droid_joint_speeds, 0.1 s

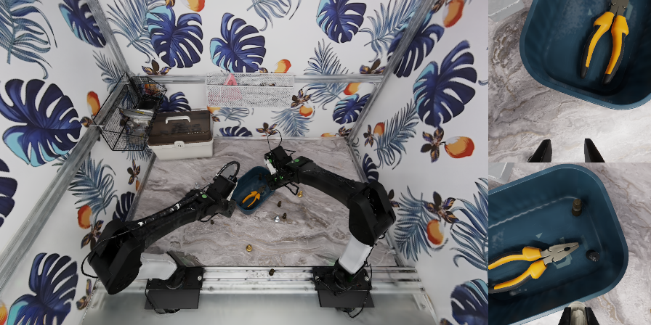R joints 36 101 78 -42 5 10, 353 -73 131, 39 17 -91, 41 -91 1, 11. L joints -41 74 46 -33 -7 -13, 253 120 114, 44 -22 -87, -43 -90 1, 28. Camera -140 47 875, 63 1 -78, 0 -100 -1

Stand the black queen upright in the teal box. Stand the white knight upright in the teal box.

[0.06, 0.92, 1.30, -0.44, 0.16, 0.34, 1.00, 0.07, -0.71, -0.63, -0.10, -0.25, -0.41, 0.70]
